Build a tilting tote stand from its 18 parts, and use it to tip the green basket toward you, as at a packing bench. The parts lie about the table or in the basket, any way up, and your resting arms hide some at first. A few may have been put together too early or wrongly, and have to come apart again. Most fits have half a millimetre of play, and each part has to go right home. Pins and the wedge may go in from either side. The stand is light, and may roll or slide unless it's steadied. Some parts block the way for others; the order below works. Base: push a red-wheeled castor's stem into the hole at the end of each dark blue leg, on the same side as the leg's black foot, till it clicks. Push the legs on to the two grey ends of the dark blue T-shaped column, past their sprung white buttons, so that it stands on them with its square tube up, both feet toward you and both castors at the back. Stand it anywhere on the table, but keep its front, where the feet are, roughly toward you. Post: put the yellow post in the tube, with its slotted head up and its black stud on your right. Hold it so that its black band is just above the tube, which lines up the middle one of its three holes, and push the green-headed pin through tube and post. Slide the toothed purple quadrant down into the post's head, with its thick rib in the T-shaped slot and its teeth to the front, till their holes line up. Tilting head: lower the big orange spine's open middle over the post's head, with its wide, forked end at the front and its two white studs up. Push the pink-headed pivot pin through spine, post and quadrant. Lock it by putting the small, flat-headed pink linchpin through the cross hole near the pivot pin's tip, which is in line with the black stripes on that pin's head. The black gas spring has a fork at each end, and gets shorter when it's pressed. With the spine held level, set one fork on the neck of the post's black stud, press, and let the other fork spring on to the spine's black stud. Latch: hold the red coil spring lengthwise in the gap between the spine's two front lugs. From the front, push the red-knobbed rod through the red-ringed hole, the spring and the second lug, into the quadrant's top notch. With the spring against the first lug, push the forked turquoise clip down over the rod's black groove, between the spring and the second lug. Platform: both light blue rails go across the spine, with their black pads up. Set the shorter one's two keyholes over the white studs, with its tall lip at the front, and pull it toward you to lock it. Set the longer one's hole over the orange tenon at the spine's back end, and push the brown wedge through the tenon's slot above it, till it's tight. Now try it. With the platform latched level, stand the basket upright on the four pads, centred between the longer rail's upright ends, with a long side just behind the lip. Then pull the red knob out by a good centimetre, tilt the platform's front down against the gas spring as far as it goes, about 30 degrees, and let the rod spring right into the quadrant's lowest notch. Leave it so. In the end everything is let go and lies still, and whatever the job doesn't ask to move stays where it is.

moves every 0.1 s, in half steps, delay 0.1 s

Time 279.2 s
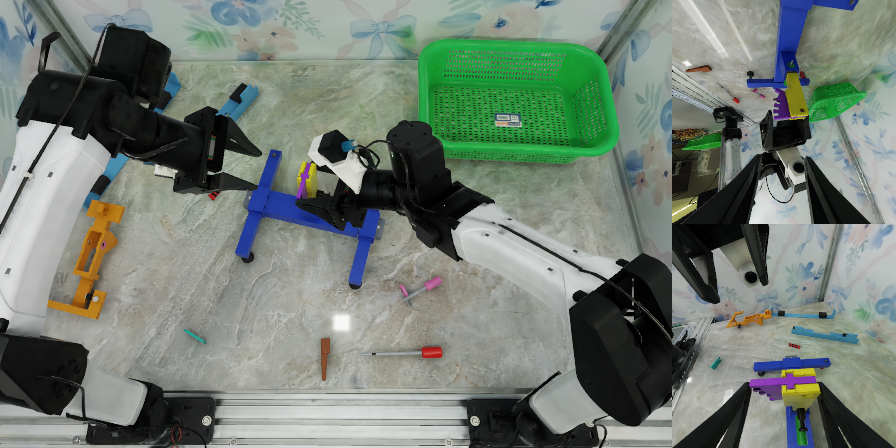C567 R489659335409533527529503596068 L474641330570571509510478597046

R497486502507498503500
hold
R500508500
R501508502
R501508502
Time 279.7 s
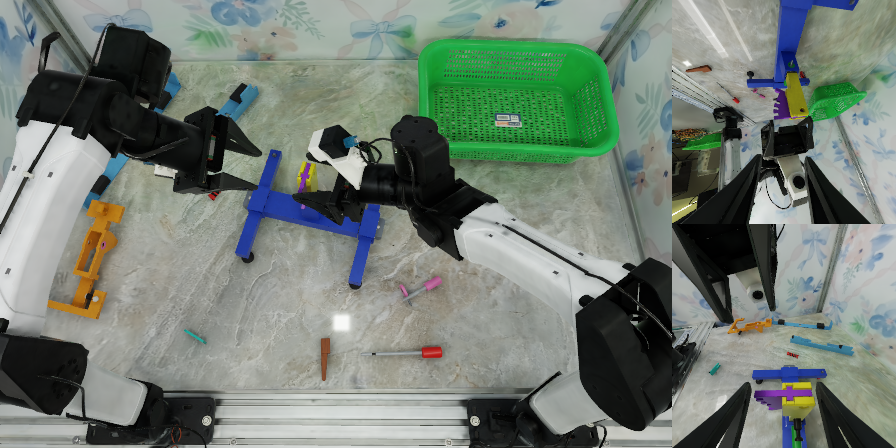C567 R488655335408528527528499596068 L474641330570571509510478597046

R501508502
R501508502
R501508502
R501508502
R501510502
R501510502
R501508502
R501508502
R501506502
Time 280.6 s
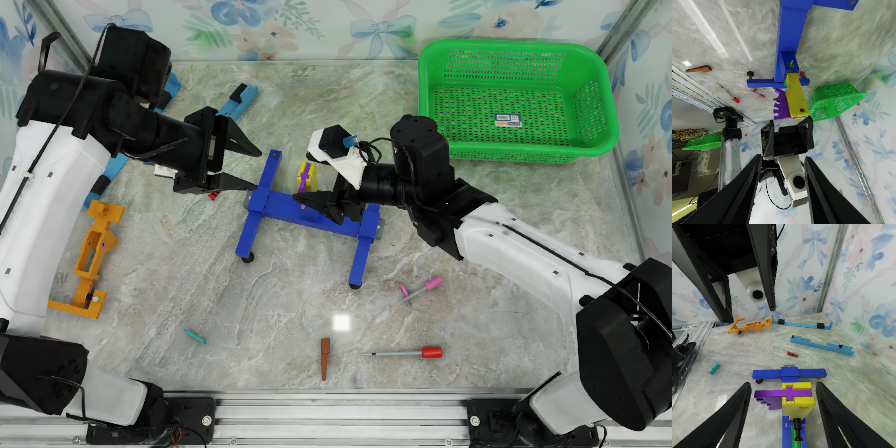C567 R488655335408528527528499596068 L474641330570571509510478597046

R500506500
R500504500
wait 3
R522482493
R543462490
R540460485
R546442479493504504500
R541442472483504506500
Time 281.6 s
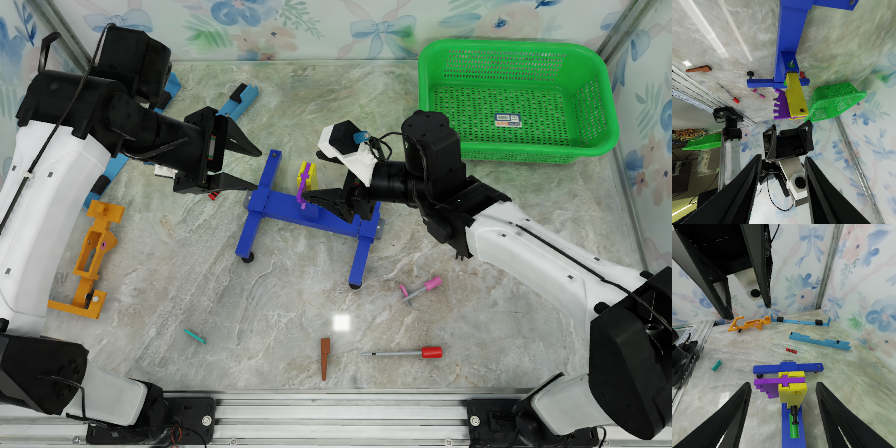C567 R493652335409530528529500596068 L474641330570571509510478597046

R544446468468508508495 L515502493509514506500
R545448470457512510495 L532502487516526511500
R542446469451514512495 L542504483524536516500
R541446467448516511500 L547504485528540518500
R541446467446516512500 L542508488529542520494
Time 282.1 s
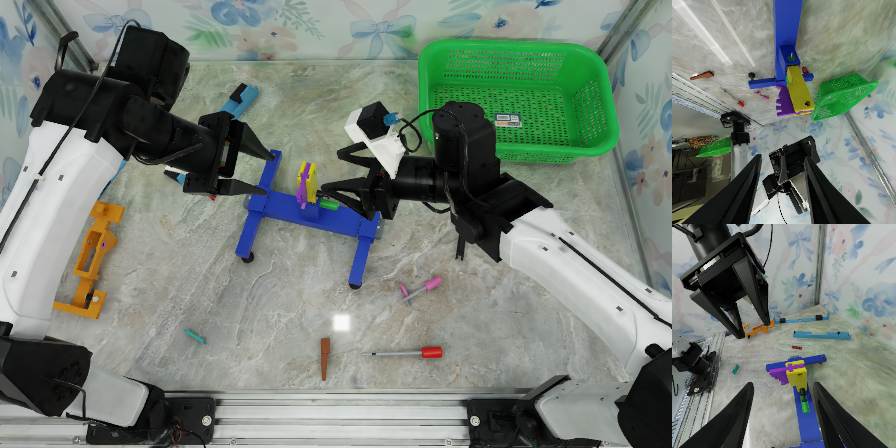C567 R501643331410532528536522591061 L480641327567574506525470592046

R543448466445516513500 L539508490532542520494
R543450466445518513494 L537508491532542520495
R542452465445518513494 L536508489531542519500
R540452463446518515495 L537508491531542519500
R540452463446518515500 L538510493531544519500
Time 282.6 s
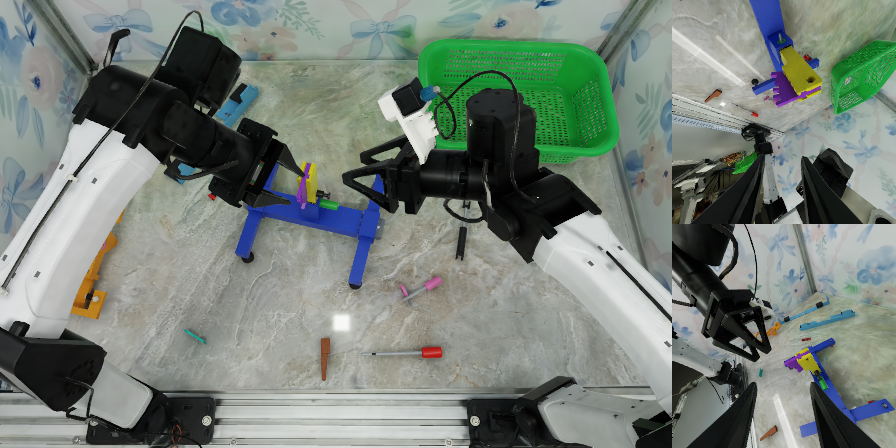C567 R508636328411535529543548576056 L488642323561579502549461578039

R540452463446518515500 L538512493532544518495
R539452464446518515500 L538512493532544518495
R539452464447518517494 L535514492531544516500
R539454461447518517494 L535514495531544516500
R539454461447518517494 L533518496531546516500
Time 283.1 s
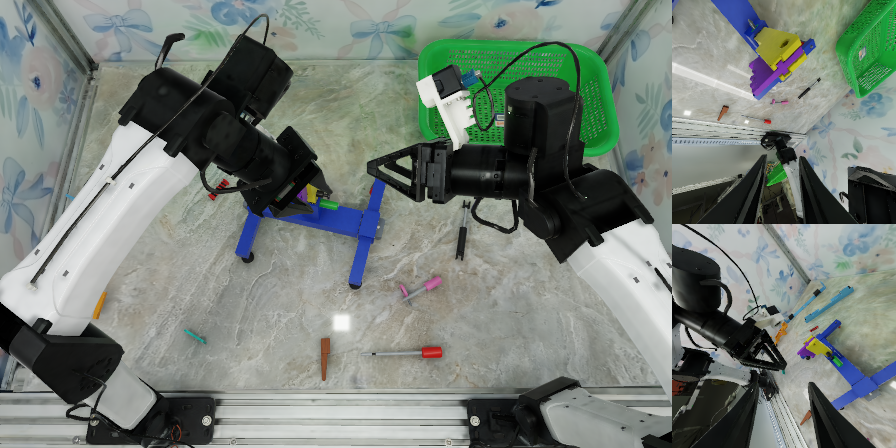C567 R515628324412536529547572552050 L496644319554584500572455553035

R538452460448516518500 L533520496531546516500
R538452460448516518500 L536522497533546515500
R537454458448516518500 L536524497533546515500
R537454458448518518495 L545530496535546514500
R536454456448518518495 L553538498533548512500
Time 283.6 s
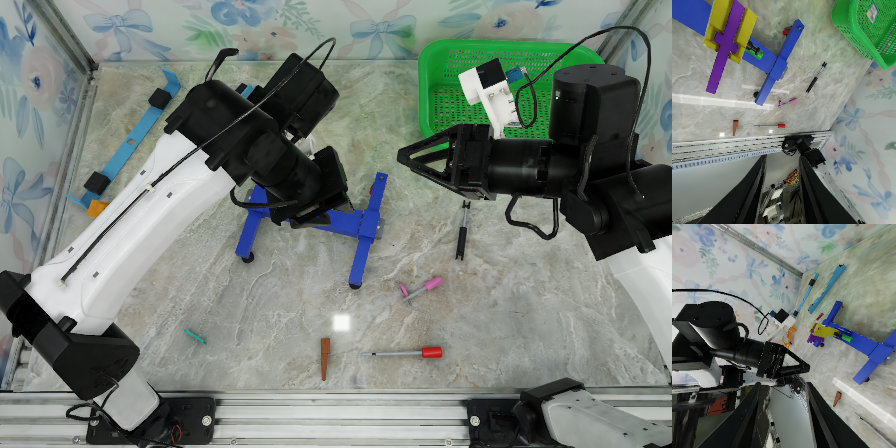C567 R523619320412537530543588518044 L504648315545589499588456519034

R536454456448518518500 L557548500535548511500
R535456457449516520500 L558560502533548512500
R535458457449516520500 L553572502533546512500
R533460455447516521500 L553576505532546510500
R532458454447516521500 L553578505534548509500
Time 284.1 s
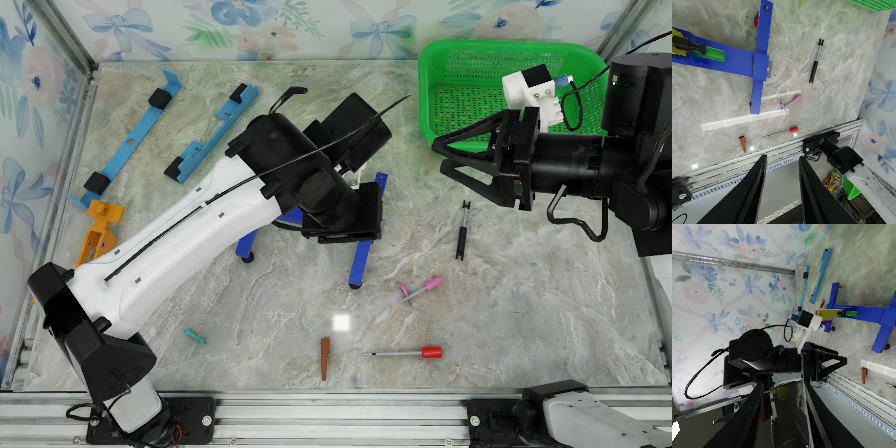C567 R530611317412537531535593490042 L513657310539592500591461488034

R532460457447516521500 L555574508534548509500
R530464458446516522500 L556574507536548508500
R529468460444516523500 L558574506535548507500
R518482468457510518500 L557574504533550508500
R506492472471504514500 L557574504533550508500
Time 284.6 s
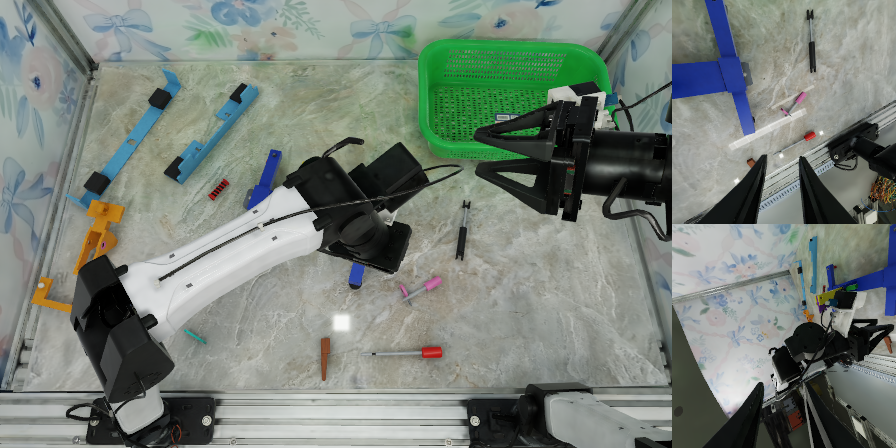C567 R538602313412535533521590461042 L521672307533594503585471456034

R498502478482498509500 L557574504533550508500
R497500483490498506500 L553576502532550510500
R497500488493498504500 L540554508525536506500
R498498489495498503500 L538548507524532504500
R499498491 L533544508524530504500
